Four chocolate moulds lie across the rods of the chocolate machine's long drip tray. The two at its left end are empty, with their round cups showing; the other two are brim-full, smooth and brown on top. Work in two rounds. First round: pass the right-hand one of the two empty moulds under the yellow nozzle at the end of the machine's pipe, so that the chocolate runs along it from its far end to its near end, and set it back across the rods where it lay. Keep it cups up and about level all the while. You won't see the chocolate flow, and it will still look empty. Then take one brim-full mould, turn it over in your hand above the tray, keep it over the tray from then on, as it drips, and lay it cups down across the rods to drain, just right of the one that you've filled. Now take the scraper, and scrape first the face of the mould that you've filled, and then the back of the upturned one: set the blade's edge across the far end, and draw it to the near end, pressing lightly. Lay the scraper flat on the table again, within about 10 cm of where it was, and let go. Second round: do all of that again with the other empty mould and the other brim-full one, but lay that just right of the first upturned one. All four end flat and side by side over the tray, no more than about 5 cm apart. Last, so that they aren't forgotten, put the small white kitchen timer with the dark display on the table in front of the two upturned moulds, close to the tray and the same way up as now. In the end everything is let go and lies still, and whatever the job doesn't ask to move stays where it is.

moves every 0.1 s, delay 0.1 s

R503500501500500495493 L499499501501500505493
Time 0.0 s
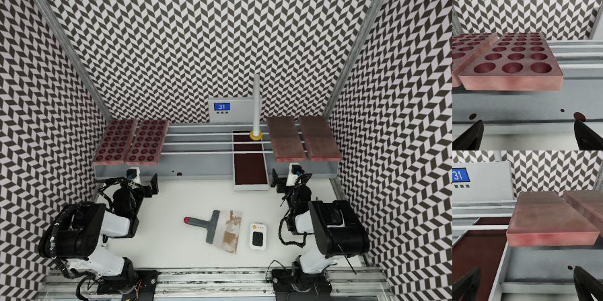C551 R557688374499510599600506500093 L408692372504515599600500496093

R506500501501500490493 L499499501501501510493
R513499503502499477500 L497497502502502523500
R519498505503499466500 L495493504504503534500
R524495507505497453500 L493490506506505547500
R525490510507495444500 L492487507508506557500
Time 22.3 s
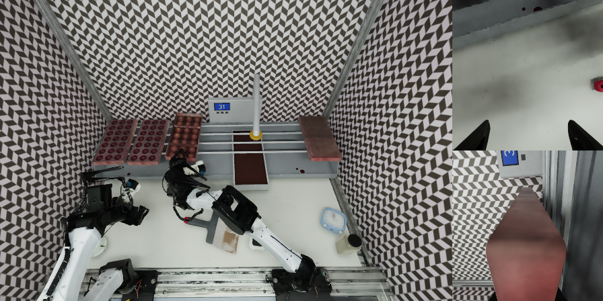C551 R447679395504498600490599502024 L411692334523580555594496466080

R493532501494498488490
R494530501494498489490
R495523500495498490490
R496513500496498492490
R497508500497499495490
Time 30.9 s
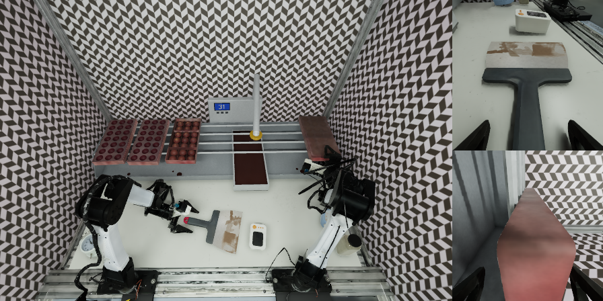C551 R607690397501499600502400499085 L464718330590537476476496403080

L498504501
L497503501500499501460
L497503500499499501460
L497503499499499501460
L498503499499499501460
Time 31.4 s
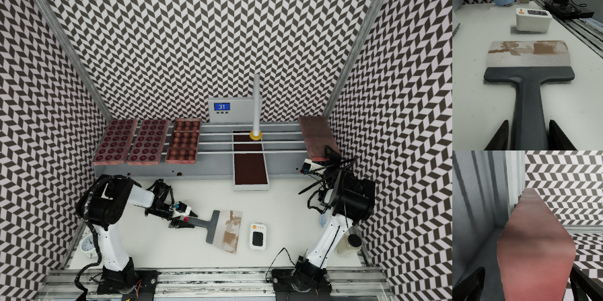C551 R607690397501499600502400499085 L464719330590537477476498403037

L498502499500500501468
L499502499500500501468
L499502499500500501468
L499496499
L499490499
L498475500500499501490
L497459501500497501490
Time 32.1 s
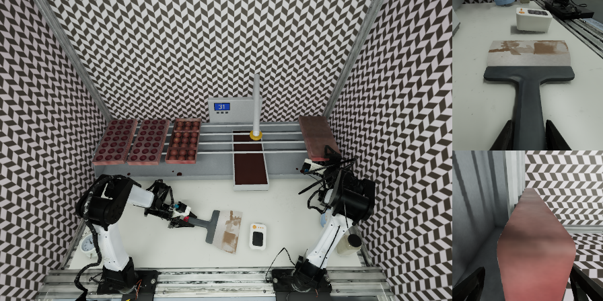C551 R607690397501499600502400499085 L464719330590537477477498403034

L493439504500491500490
L489425507500486499490
L481420509497474499490
L476422510495465500490
L470427511492455501490
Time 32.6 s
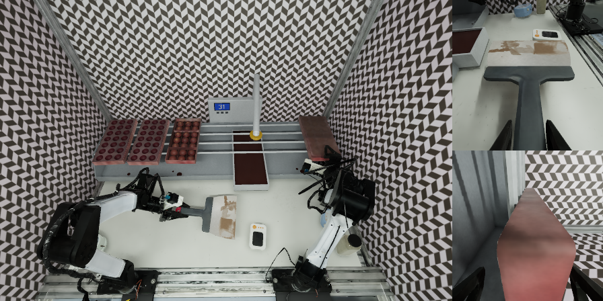C551 R607690397501499600502400499085 L458696333591541496495503400034

L467430516491449502490
L462432521490444502490
L457434524488440502490
L449429528488438503490
L443423529490436504490
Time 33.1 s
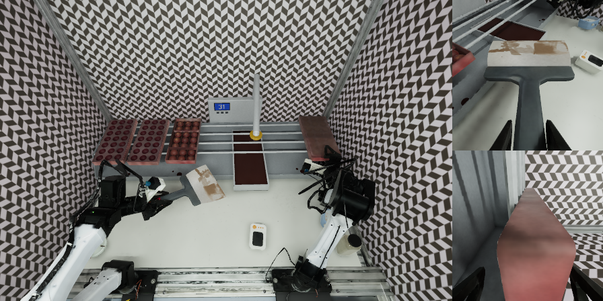C551 R607690397501499600502400499085 L444672337573549547555498416034

L440429532491440505490
L438438534491444505490
L439455547493452504490
L442466556495460503490
L446476567499469502490
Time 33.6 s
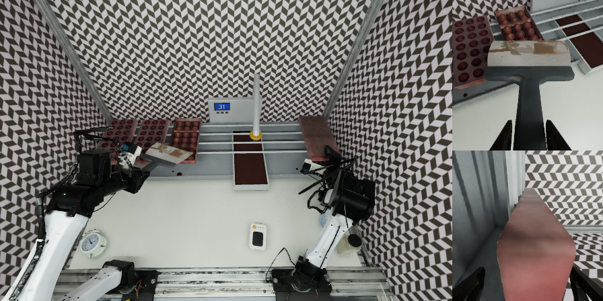C551 R607690397501499600502400499085 L424651351528565571594495467034

L453474573503477501490
L463470578507484501490
L470469580509488501490
L480472578509492501490
L486474575509494501490
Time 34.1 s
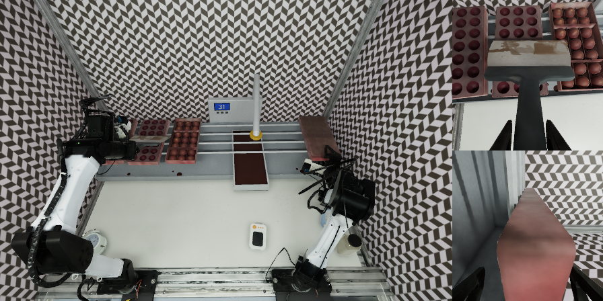C551 R607690397501499600502400499085 L407655378507576565600496494034

L492476567508496501490
L496478559508497501490
L497477543508497501490
L498476532508497501490
L498474519509497500490
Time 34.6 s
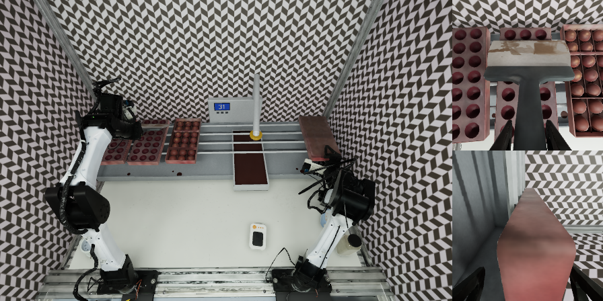C551 R607690397501499600502400499085 L405657401506578563600496496034

L499472513510498500490
L499472509510498500490
L499471510510498501490
L499471510511498501490
L498471511511498501490
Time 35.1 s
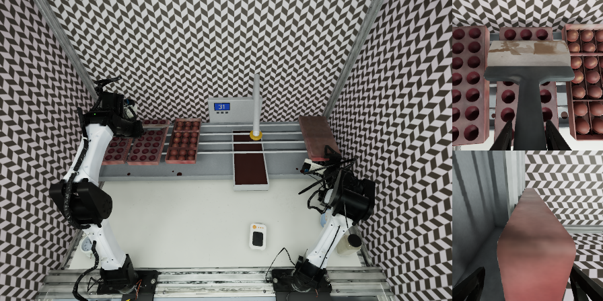C551 R607690397501499600502400499085 L404657402506579562600496496034

L499475510510498501490
L500478509509499501490
L500484506507499500490
L501490503504500500490
L502494500
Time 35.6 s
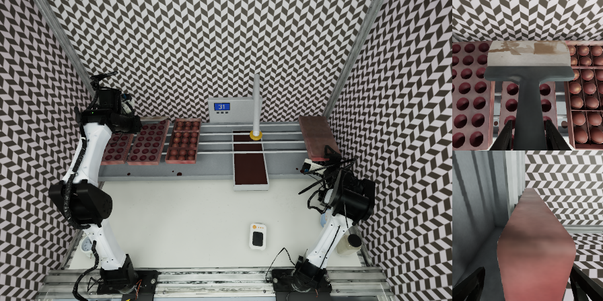C551 R607690397501499600502400499085 L404652405504574568600496498034

L502495498
L501496498
L500496498
L500496498
L501496498
L501496498
L500497498
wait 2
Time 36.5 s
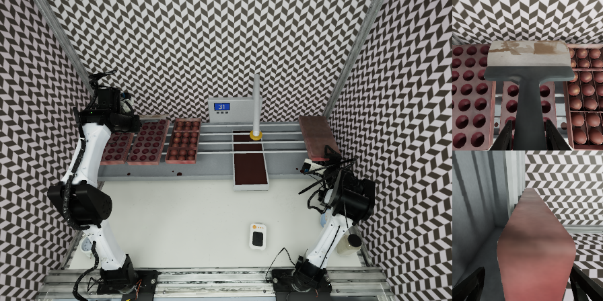C551 R607690397501499600502400499085 L404650405504572569600497498034

L500502500
L500503500
L500503500
L500502500
L500502500
L500502500
L500502500
L500507503497500500490
L500511506495500500490
L501520510491500501490
L501534515486500501490
L501548513482500500490
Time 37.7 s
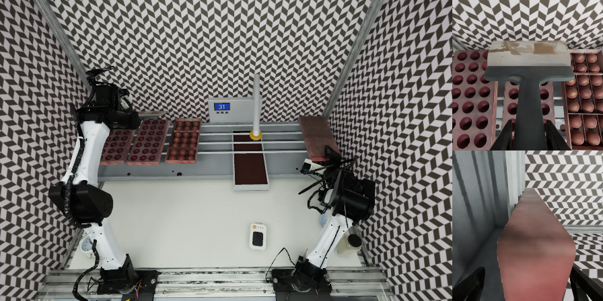C551 R607690397501499600502400499085 L403647407503571570600497498034

L501555508481500500490
L502548497483501500490
L502536491486501500490
L502522483489501500490
L502518476489501501490
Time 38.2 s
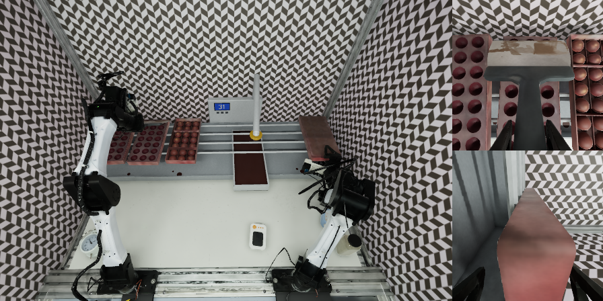C551 R607690397501499600502400499085 L403658409503580560600496499034

L502516465488501501490
L502515455487500500490
L502515447488500500490
L502515445489501500490
L502516444490501500490
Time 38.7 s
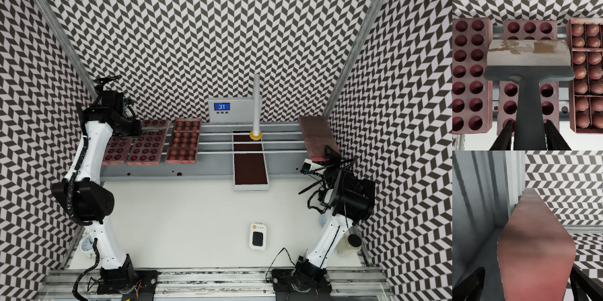C551 R607690397501499600502400499085 L404657398503582556600497499034

L502516446491501500490
L502517448492501500490
L502516448492501501490
L501516448492501501490
L501516448492501500490
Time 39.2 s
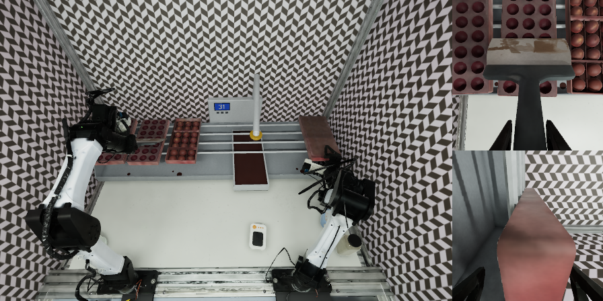C551 R607690397501499600502400499085 L404656378503584554600496500034

L501515448492501500490
L501515447493501500490
L502514447493501500490
L501513447494501501490
L501503448497501501490
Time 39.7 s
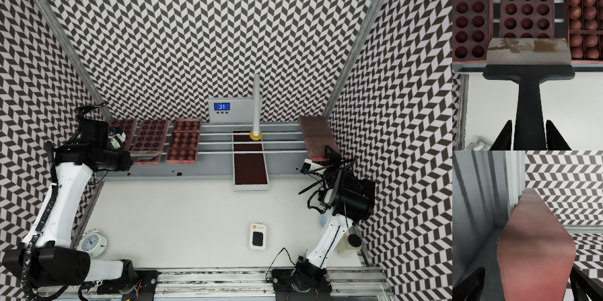C551 R607690397501499600502400499085 L405656359503584554600497499034

L501495449500501500490
L507484457505501500490
L513479464508501500490
L530484487508500499490
L544492507507500498490
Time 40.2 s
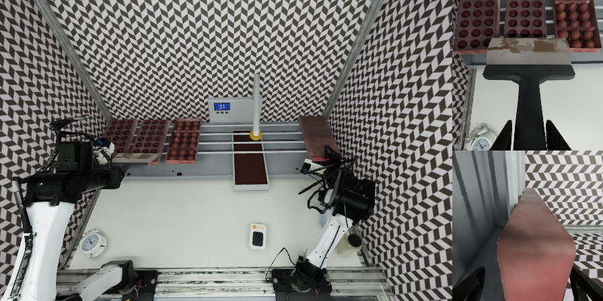C551 R607690397501499600502400499085 L408646342503575566600498497034

L549501536504498498490
L545502558505495499490
L539501577505494499490
L537499587506496499490
L536496589507499499490
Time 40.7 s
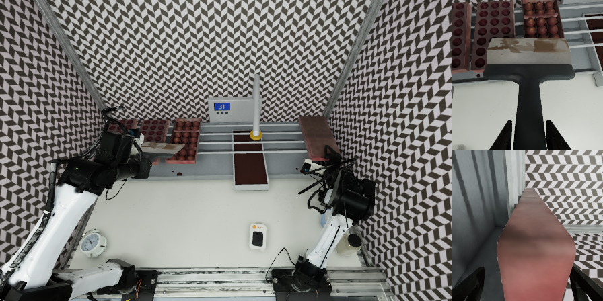C551 R607690397501499600502400499085 L429646356509573568599497490034

L537497588507501499490
L531502584504502500490
L524507580501502500490
L514512573498502501490
L505517566495501501490
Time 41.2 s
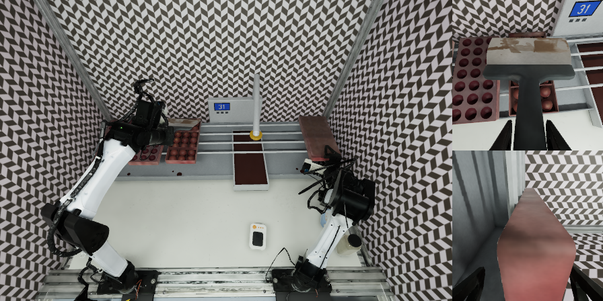C551 R607690397501499600502400499085 L442645389511569571599496489034

L499520549493501502490
L497523533492501503490
L498523514492502503490
L499521504492502503490
L498519501493501502490
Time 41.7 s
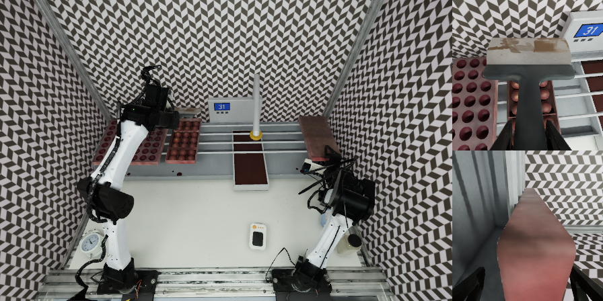C551 R607690397501499600502400499085 L443646406511570571599496489034

L498518502494501502490
L498520504495500502490
L498521504495500502490
L498519504495500502490
L499515503496500502490
